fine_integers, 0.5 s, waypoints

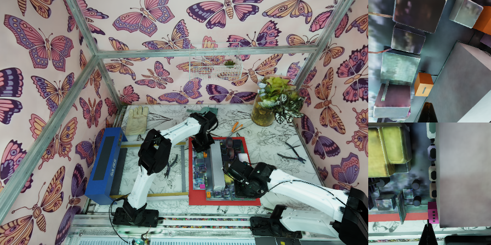R 114 -170 68, 8 1 -100, 1 -100 -1, 0. L 319 -8 72, -6 -23 -97, 40 -90 19, 0. Camera -154 45 885, 63 7 -77, 7 -100 -4
11410,-17008,6814,-31306,-192,-1332,0,31904,-778,7210,28615,5812,-1596,0

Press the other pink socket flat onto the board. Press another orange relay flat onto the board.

11602,-17208,6610,-31384,-12,-1732,0,32058,-503,6808,28633,5772,-1611,12
